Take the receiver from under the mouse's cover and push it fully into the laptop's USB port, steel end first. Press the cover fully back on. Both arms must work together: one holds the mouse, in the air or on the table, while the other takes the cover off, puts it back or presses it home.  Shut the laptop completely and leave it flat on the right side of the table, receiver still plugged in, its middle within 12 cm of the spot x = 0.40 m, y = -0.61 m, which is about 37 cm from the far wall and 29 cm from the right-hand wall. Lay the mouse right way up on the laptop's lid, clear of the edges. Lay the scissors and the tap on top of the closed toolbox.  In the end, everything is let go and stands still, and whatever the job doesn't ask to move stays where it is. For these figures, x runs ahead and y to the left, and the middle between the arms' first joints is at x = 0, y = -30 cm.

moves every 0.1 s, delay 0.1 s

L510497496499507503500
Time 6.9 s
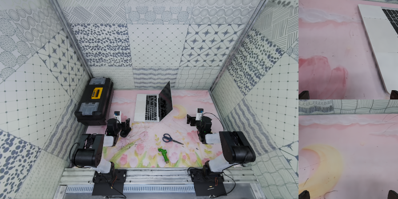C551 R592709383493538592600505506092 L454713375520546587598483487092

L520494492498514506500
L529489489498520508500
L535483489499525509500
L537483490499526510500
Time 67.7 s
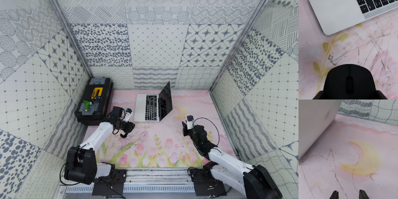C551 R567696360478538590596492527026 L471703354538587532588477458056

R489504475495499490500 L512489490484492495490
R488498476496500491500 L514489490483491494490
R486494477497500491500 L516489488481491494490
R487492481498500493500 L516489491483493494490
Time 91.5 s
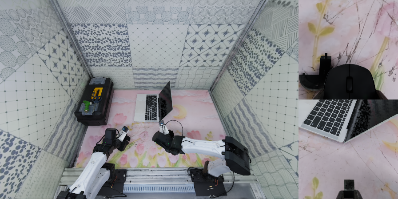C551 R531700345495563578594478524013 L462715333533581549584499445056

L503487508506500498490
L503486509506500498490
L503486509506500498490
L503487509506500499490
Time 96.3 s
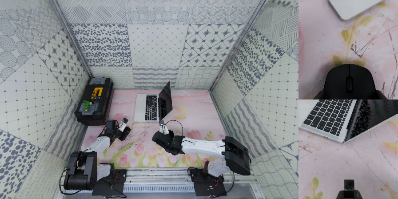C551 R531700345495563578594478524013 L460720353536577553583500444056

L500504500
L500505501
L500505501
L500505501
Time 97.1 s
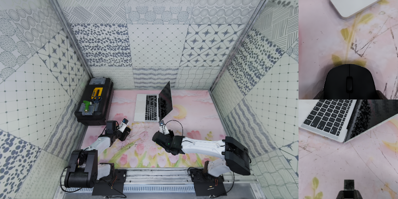C551 R531700345495563578594478524013 L460721353536576554583500444056

L499504499
L499504498
L499504498
L499504498
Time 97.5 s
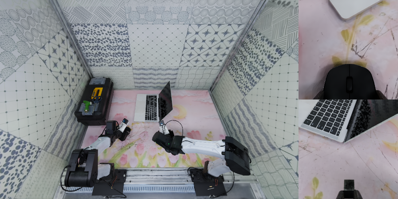C551 R531700345495563578594478524013 L460721353536576554583501444056

L499504498
L499504498
L499503498
L499502498
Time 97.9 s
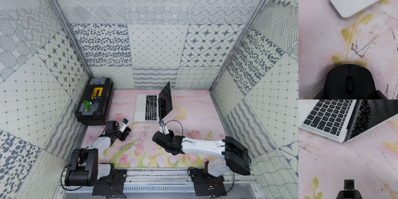C551 R531700345495563578594478524013 L460722353536576554583500444056

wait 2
L499501499
L498502498
L497502498
L497503497
L498503497499499500531
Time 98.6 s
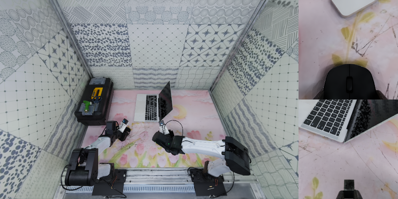C551 R531700345495563578594478524013 L460722353536576554583500444056

L499503497499500500531
L499502497499500500526
hold
hold
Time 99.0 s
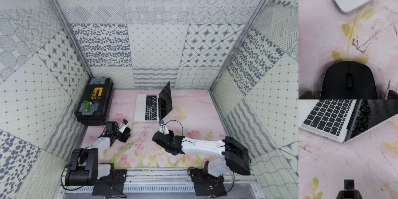C551 R531700345495563578594478524013 L459723352536577554583500445086

hold
L500494499
L499488499
L498479498
L498471499
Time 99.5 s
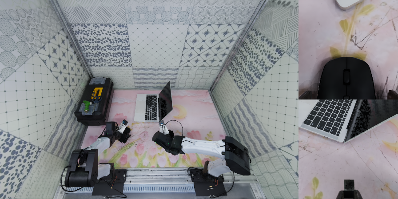C551 R531700345495563578594478524013 L459723351536578552583499445086

L497460499
L497455496
L498467496
L501482495
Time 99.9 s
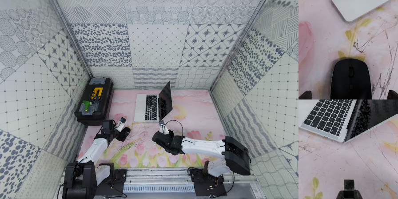C551 R531700345495563578594478524013 L457712351534576555584502445086

L502496495497501499500
L502497498
L502494501
L502493503
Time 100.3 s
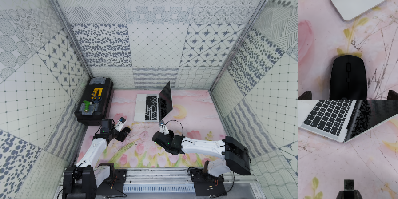C551 R531700345495563578594478524013 L457711349535578552584500445086

L502492504
L502493505
L501495503
L501497501
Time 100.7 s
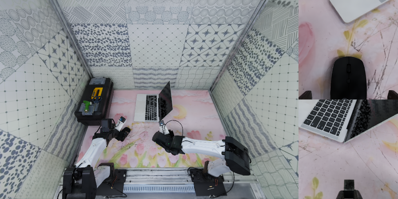C551 R531700345495563578594478524013 L458710349535577553583500445086

L501498501
L501498501
hold
hold
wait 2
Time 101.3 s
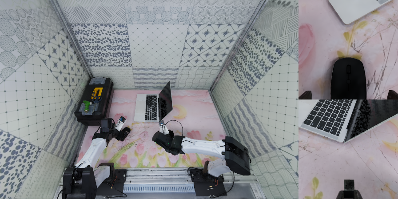C551 R531700345495563578594478524013 L458709349535577553583500445086

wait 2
L507498513498498501500
L515495525495497503500
L521494535493495504500
L513499527493494505500
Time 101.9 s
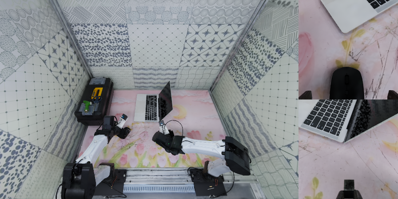C551 R531700345495563578594478524013 L462707354536578552582499443086

R496503503499504502490 L510505525492491505460
R493505505498509504490 L511508525490491506460
R489507508497513505490 L516509530488491507460
R491506508497511504490 L510509522490492506460
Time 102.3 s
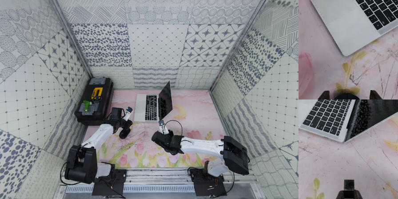C551 R529701345497564577596480521013 L469704365532581549584498447041

R493506508498512504490 L509511521490492507464
R494506508497514504490 L510514521489492508486
R491507509497516504490 L516516528488492508500
R494507507498513503490 L510516519489493507500
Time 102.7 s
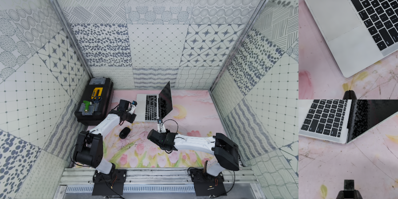C551 R526702347502566575598485510013 L475703376527585545587498451000

R496508506498513503490 L508517518489492507500
R497509506497515503490 L509517519488492508500
R493509509497516503490 L515517526487493509500
R495508507498513502490 L511519517488494508500
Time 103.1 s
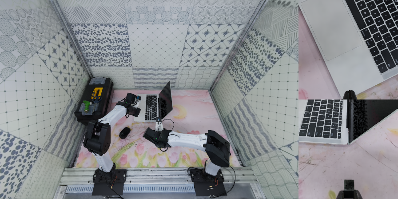C551 R523704350508568573600490498013 L481704387523588541589497455000

R496511507497513502490 L509522513488494509500
R495513509496515502490 L508525514486494509500
R493513510496514502490 L509525517487494509500
R491519514496514503490 L507532513488495508500
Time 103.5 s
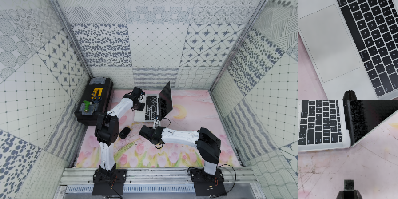C551 R519705353514569571599495485013 L488705397519591536591497459000

R491523515495514502490 L503539505488495509500
R488526520494513502490 L499541501490496508500
R489527519494511502490 L498541498492498507500
R493524513494509501490 L496536495494498506500
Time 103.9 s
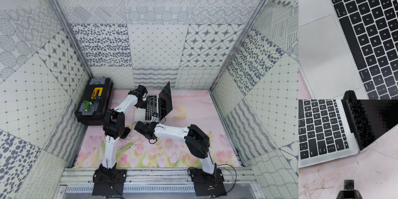C551 R514710360520571567596500472013 L491711403516594531593497462000

R497518505495505500490 L496533497496499506500
R499512499496503499490 L496534499496499505500
R501510496496501498490 L496534498496499505500
R501509497497501498490 L496535497495499506500
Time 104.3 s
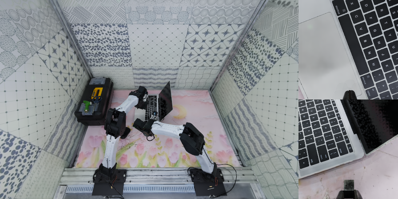C551 R513713363523573565594501466013 L492715403515594530593497463000

R500509497497500498490 L496532496496499505500
R500509497497500498490 L496531496496499505500
R500508498497500498490 L496530497496499505500
R500506498 L495532496496499505500
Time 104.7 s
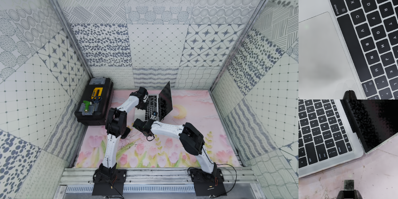C551 R513714363523573564594500465013 L492717405515594530593497463000

R501503499 L495534495495499506500
L495530495496499505500
L494527494496499505500
L494524493496499505500
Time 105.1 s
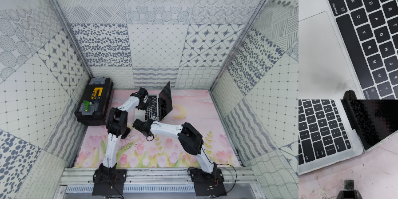C551 R513715363524574562594498465013 L492720405515594530593497463000

L493524492495499506500
L493525491495499506500
L493525491495499506500
L494522491495499505500
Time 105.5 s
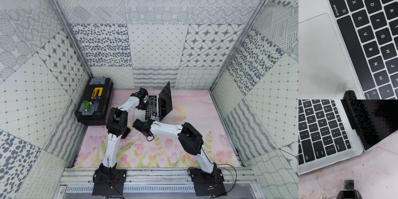C551 R513715363524574562594498465013 L492721405514594530593498463000

L496515493496500503500
L497513494497500503500
L497512494497500502500
L497513494497500502500
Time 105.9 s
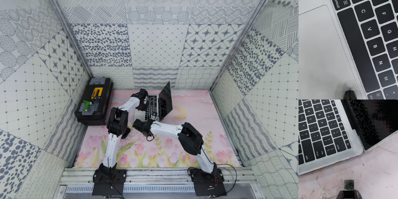C551 R513715363524574562594498465013 L492723405513595529593499463000

L497513494497500502500
L497512494497500502500
L497512494497500502500
L497513494497500502500
L497513494497500502500
L497513494497500502500
L497512494497500502500
R499506504499500502490 L497513494497500502500
R498512507498500503490 L497513494497500502500
R497518509497499504490 L497512494497500502500
R498522510496498503490 L497512494497500502500
R499522506495498501490 L497513494497500502500
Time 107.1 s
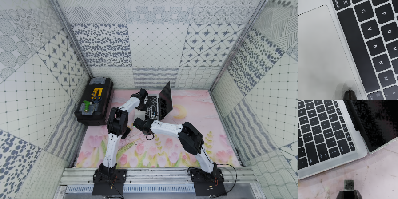C551 R513716365521575562594503465013 L492723405513595529593499463000

R499523503495498501490 L497513494497500502500
R498521502496498501490 L497513494497500502500
R499518502497498500490 L497513494497500502500
R499518501497498500490 L497513494497500502500
